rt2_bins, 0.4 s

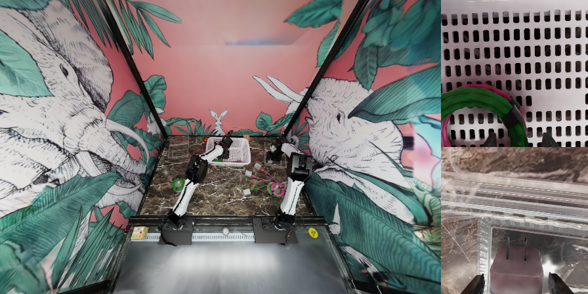R 457 -367 29, 18 8 -98, -15 -98 -10, 54. L 478 31 43, 36 -2 -93, -7 -100 -1, 38. Camera -119 63 900, 63 -1 -77, 0 -100 2

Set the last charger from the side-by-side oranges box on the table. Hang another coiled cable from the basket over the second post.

0 129 127 128 128 128 128 110 128 128 128 129 128 128 152
